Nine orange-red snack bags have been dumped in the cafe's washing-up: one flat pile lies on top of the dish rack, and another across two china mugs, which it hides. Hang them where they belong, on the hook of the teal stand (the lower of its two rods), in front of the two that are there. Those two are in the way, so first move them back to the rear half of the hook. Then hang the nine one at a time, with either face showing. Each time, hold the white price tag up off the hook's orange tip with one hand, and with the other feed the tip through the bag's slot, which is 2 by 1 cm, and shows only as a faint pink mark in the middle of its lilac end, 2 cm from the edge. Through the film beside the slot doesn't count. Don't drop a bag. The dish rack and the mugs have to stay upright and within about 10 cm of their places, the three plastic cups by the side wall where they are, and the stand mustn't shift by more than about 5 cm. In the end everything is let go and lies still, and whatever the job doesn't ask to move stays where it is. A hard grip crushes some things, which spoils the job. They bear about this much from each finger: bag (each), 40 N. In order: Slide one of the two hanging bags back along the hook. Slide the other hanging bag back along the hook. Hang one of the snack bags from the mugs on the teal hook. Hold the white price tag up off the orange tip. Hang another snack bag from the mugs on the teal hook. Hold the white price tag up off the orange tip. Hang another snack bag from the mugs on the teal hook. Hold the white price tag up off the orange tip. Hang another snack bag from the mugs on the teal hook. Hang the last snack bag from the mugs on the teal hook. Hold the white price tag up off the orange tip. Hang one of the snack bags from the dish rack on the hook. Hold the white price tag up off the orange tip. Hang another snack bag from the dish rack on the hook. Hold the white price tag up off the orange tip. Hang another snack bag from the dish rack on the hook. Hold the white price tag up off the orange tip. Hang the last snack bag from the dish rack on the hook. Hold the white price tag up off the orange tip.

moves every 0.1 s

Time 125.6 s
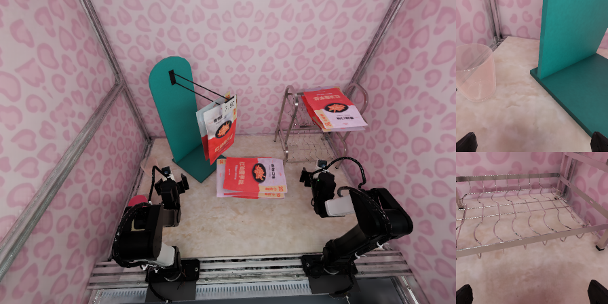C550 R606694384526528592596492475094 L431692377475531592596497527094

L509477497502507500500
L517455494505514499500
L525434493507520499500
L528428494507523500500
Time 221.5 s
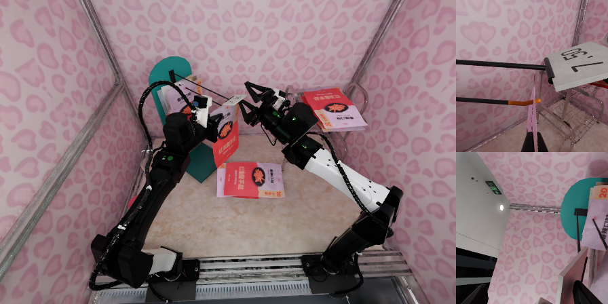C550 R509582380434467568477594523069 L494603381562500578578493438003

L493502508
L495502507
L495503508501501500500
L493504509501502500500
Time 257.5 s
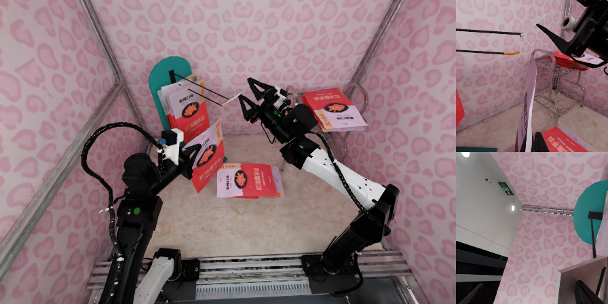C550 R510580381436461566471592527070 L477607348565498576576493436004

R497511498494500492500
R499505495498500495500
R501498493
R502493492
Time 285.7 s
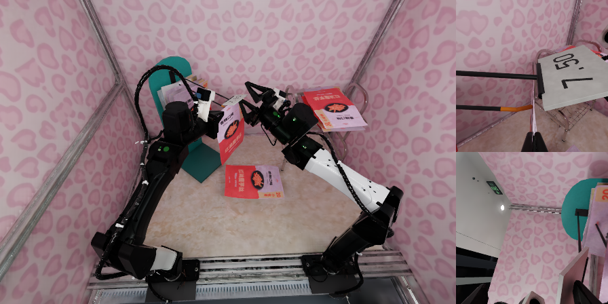C550 R510582380434466568476594524069 L495601380565510575576493435003

L489502514501495501500
L488503516500497501500
L491505515500500501500
L495505513500503501500
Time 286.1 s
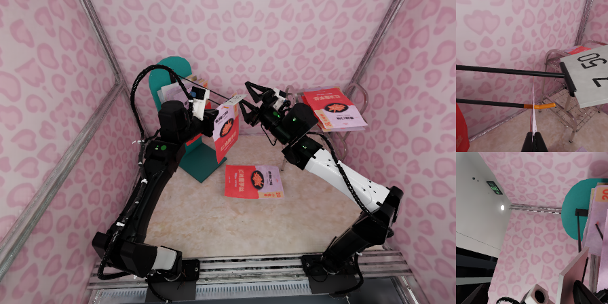C550 R510582380434466568476594524069 L490601383562511578579492439003

L500502509500504501500
L503500505501504501500
L504501505
L504500505
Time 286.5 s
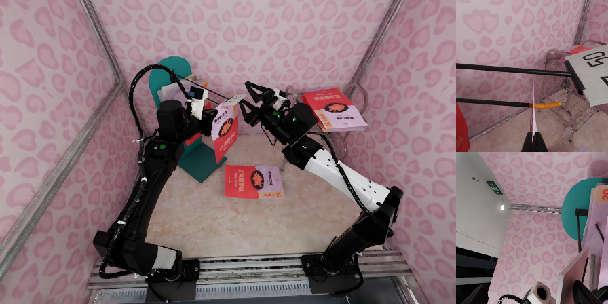C550 R510582380434466568476594524069 L490602384563511577578492438003

L504500505
L504500505
L503500504
L501501502
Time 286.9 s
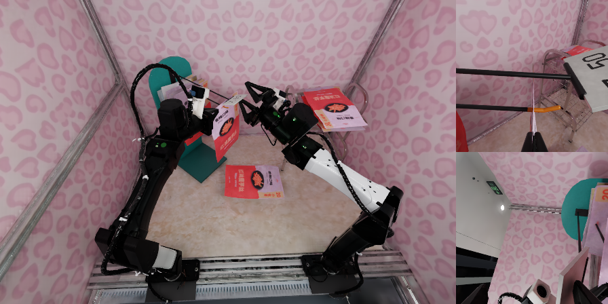C550 R510582380434466568476594524069 L491602385564510576577493436003

L500501501
hold
hold
R500510501 L488501510
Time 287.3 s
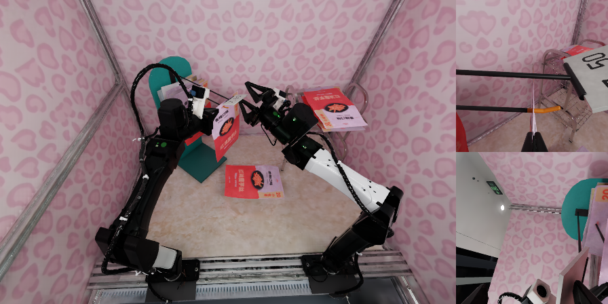C550 R510583380434466568477594524069 L491602385565510575576494436003

R501520501 L477501520
R501525501 L471501525
R498523503502500502500 L469501526
R497517505505500504500 L471501524
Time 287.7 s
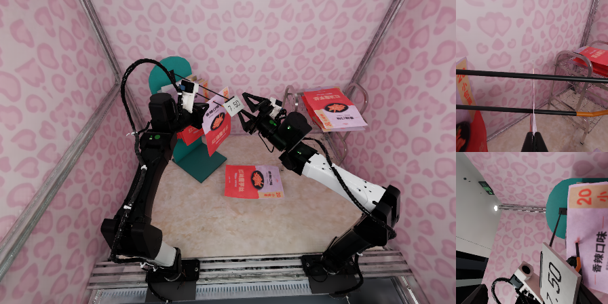C550 R509593381433470568479595522069 L481601394563510577578493437003

R497512505506500506500 L475501521
R501520501503500503500 L474501521
R505531498499499499500 L474501520
R515537494496498496500 L479501516
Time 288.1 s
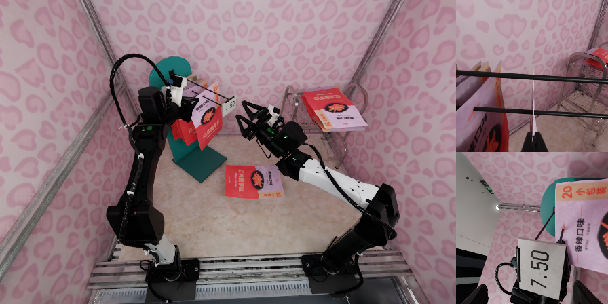C550 R508602381433470568479595521069 L470601403563509577578494438003

R527528488497497496500 L485501510
R535516483499495497500 L491501505498502499500
R537512482500494498500 L494501503498502499500
R533518482499493497500 L493501504
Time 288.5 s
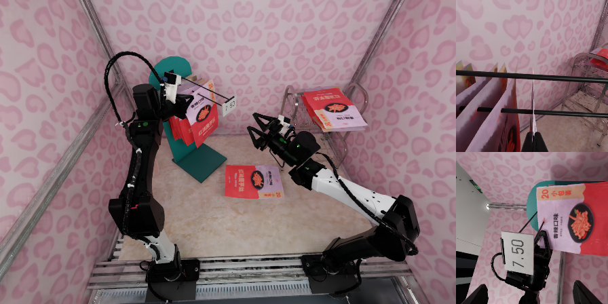C550 R520610376431475568483597518069 L466601406564509577577494437003

R529526483498492495500 L493501504
R519522488498493496500 L495501502
R519522487497492496500 L498501500498501500511
R521524486497492496500 L500501498498501500511
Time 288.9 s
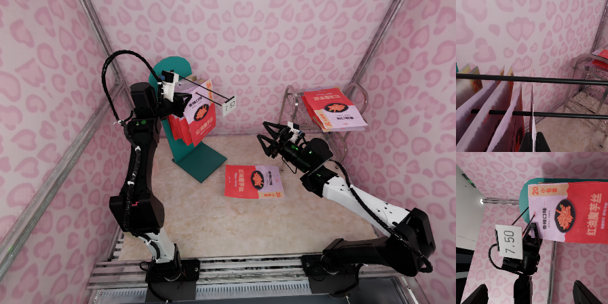C550 R528617372427480565487598515069 L465599408564507577577495436009

R528530485496492494500 L500503498497501500508
R521523488496493496500 L499515500493500499500
R518525488496492495500 L491521491491499499500
R518532489495492495500 L484521481491499499500
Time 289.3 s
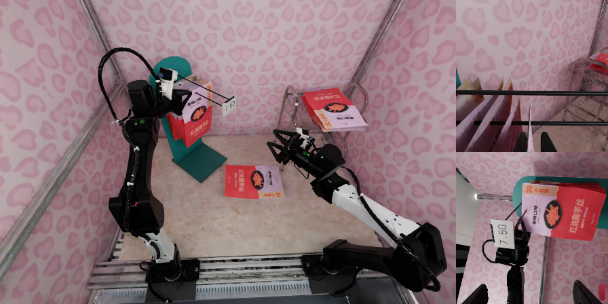C550 R537623368424484562490599513069 L464598407564506576576497436014

R523540489494492494500 L478519470491499499500
R517530492495493496500 L486509471494500499500
R515528491496492496500 L489504467496501499500
R516530490497492496500 L489507467496502499500
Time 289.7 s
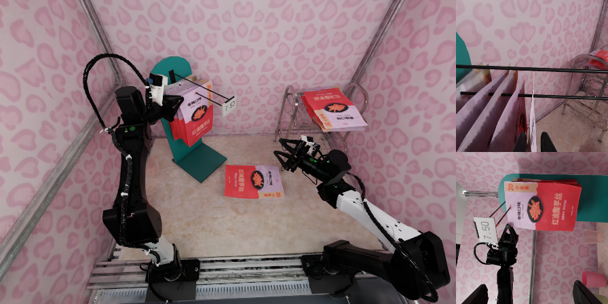C550 R545633367420491560494600508069 L457598399563506577578496437014

R521538490496492495500 L483512465494502499500
R515527492498494496500 L487512474494502499500
R512526492499493496500 L490512474494502499500
R513528493500493496500 L491515472493503499500
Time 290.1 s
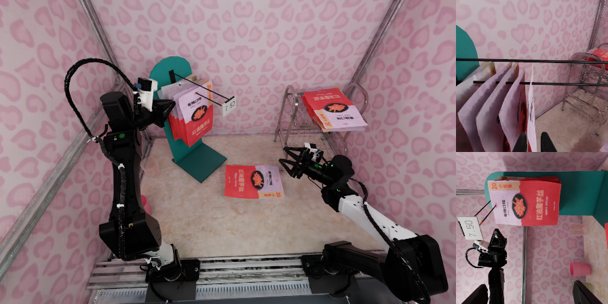C550 R550641365418496558497600503069 L452597392563506577578498437014

R518538494500493495500 L486517469492502498500
R514531497500494496500 L491514475493502498500
R511533498500493496494 L499514483493502498500
R511535498500493496494 L505515491493503497500
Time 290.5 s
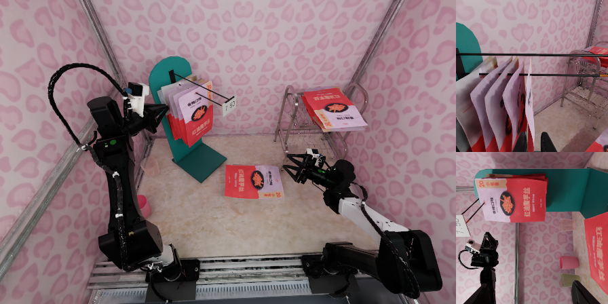C550 R556652364416500554500600501065 L447597384563506577577499437014

R516543499499494495488 L504517496492502497500
R512536499499495496488 L502517497492501497500
R511535498500494496488 L502516497493500497500
R511535498501494496488 L502514497493500497500
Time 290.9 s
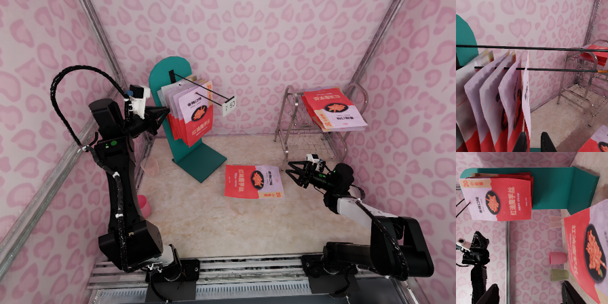C550 R560663365414504552504600499048 L448600384564508576577495436014

R514538499500494495488 L501508498496500498500
R512536498499495496491 L501502498
R507524497501495497500
R505522496501495498500
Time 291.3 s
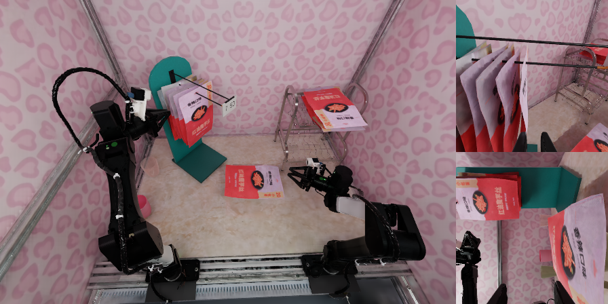C550 R564671365413507549507600499037 L448601383564509576577493436014

R506521497500496498500
R507522497499496498500
R506520497498497498500
R505519497498497499500
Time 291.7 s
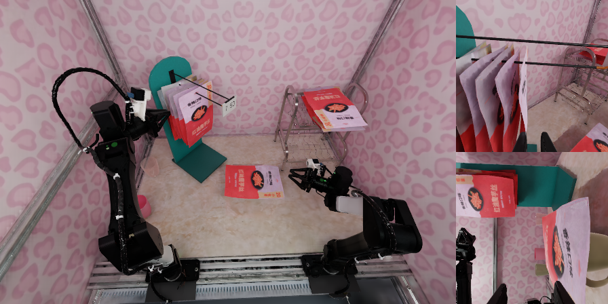C550 R566674365413508548509600501037 L448601383564509576577492436014

R504520497497497499500
R505520497496497500500
R505519497496497500500
R504518497496498500500
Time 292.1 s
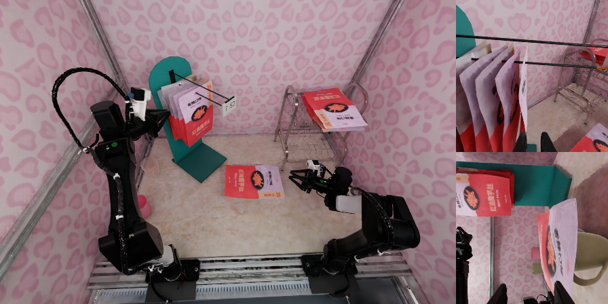C550 R567677365412509547510599501037 L448601383564509576577492436014

R503515497496498500500
R502512497496498500500
R501512496495498501500
R501511497495498501500
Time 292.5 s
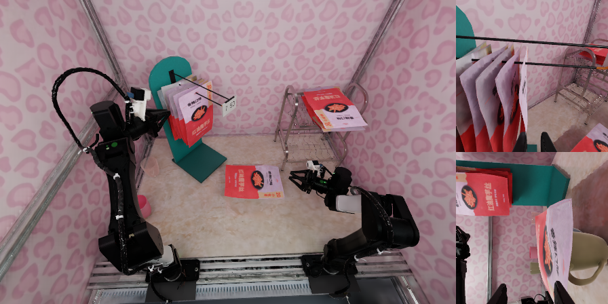C550 R567678365412509547511599502037 L448601383564509576577492436014

R502510497495498501500
R501509497496499501500
R501506498497499501500
R500503499
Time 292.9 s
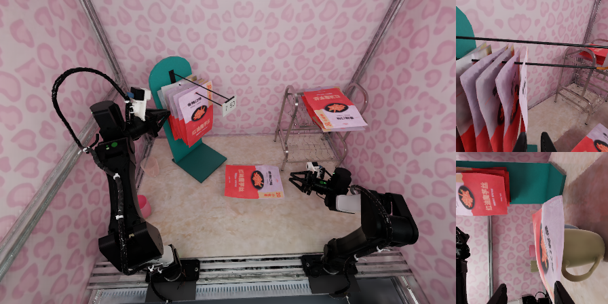C550 R567680365412510546510599498037 L448601383564509576577493436014

R500502499
hold
hold
hold
R498506504
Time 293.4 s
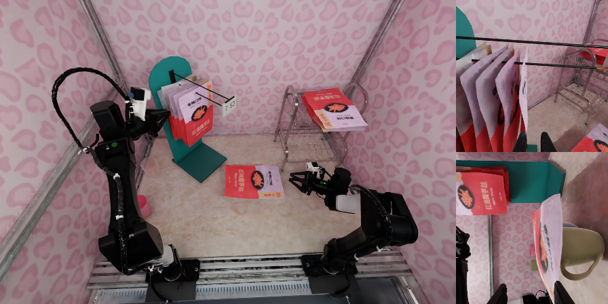C550 R567681365411510545510599498037 L448601383564509576577493436014

R497511508499500499500
R495515511
R495513514
R493510517504501497500
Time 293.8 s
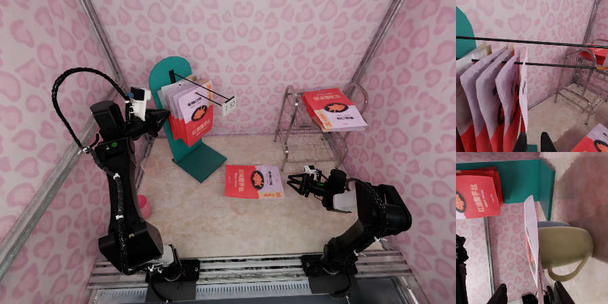C550 R566688366411512544509599491037 L448601383564509576577493436014

R494508520505502496500
R486501520507502496500
R480497518507502497500
R478494515506502498500
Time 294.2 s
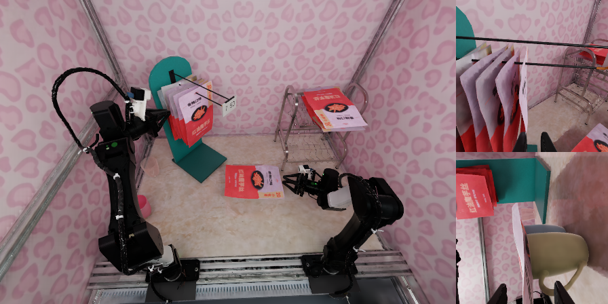C550 R561691368410514542512599493037 L448601383564509576577493436014

R482492515505503499500
R486491516504504499500
R488491515504504500500
R489492514503504500500
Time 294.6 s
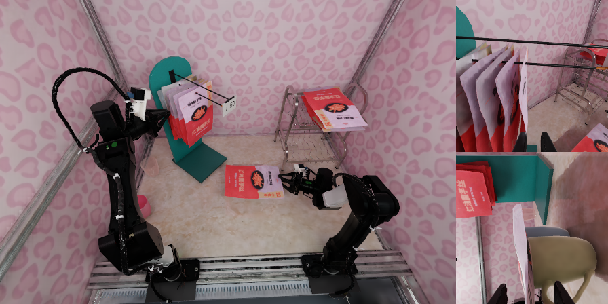C550 R557691370410514542513599494037 L448601383564509576577493436014

R491493513503504500500
R491492512503504500500
R492491512503504500500
R494491511503503501500
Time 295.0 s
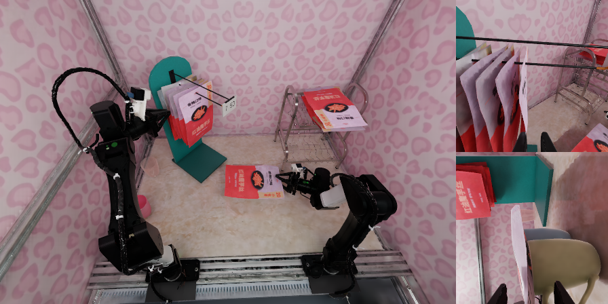C550 R554691370411515543513599494037 L448601383564509576577493436014

R497492511503503501500
R498492510505503503500
R499492509506503505500
R499491508507502507494
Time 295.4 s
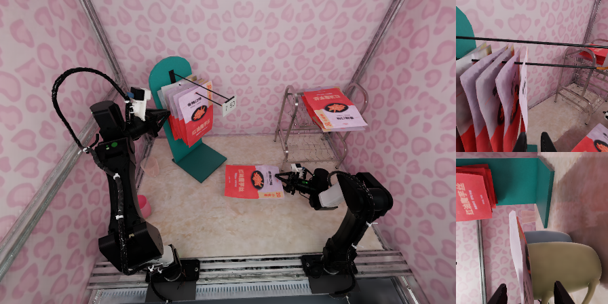C550 R554692371411512544511599494036 L448601383564509576577493436014

R500490506508502508494
R500487505507502507488
R500486503507502505488
R499486502505501503488
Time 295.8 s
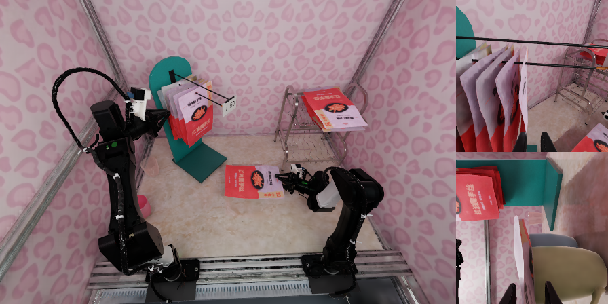C550 R554691372411506545506600499020 L448601383564509576577493436014

R499490502503501502488
R500493502502501502490
R500494502502501501493
R500496502
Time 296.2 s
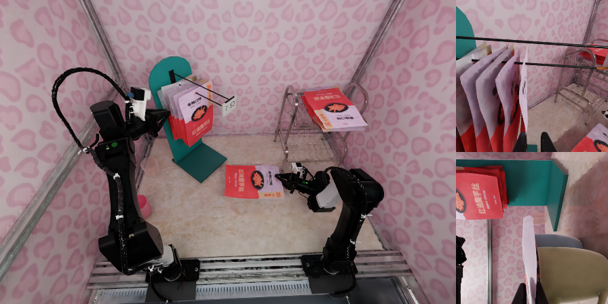C550 R554690372411504545505600500006 L448601383564509576577493436014

R500498502
R500498502
R500498502
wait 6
R501492500501501501500 L510506492502500503500
R502486500502501502500 L521512483505500506500
R503480499502501503500 L528515474508499509500
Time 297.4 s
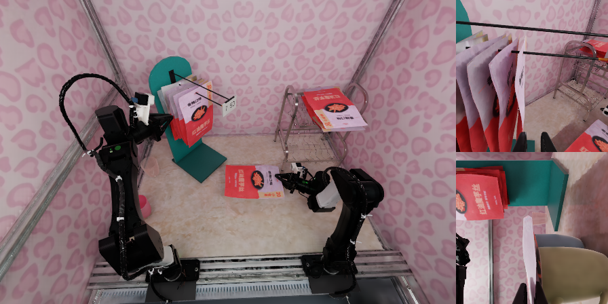C550 R554689372411503545504600499005 L451607382564512576577491436014

R503480499503501503500 L525502474511499509500
R503477499504501503500 L523495474515499511500
R504475498504501504500 L523499476515498511500
R504471497505501504500 L528508475514498511500
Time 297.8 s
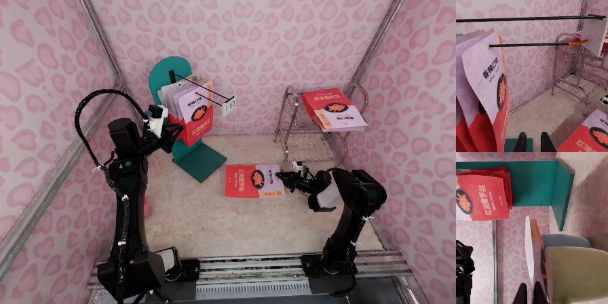C550 R554686372411502545501600499005 L460611373565511575576503435014

R504472497505501504500 L521504480512498509500
R502470495505502504500 L519501480513497510500
R501469494505504504500 L520502480514497510500
R500467493505505504500 L526509476514497511500
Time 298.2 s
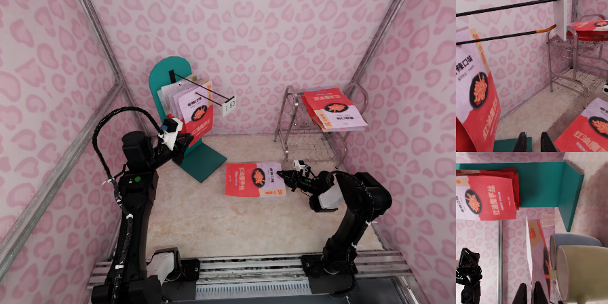C550 R554681371412499547499600501005 L470616365565510575574514434014

R501471495504505503500 L518504482512497509500
R498473494502506503500 L515501483513496509500
R496476491500509502500 L517503483513495509500
R495475490500511502500 L522509479513496510500
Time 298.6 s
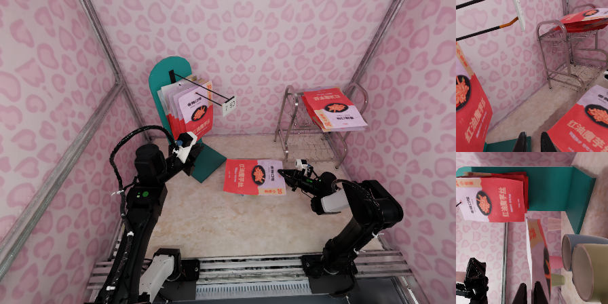C550 R553674368415497552498600503005 L479621357565510575571526434014

R495472489501513502500 L524508476514496510500
R496472492501515502500 L521505478516494510500
R498476494500515501500 L517504482515493509500
R499475494500516501500 L516504483515492509500
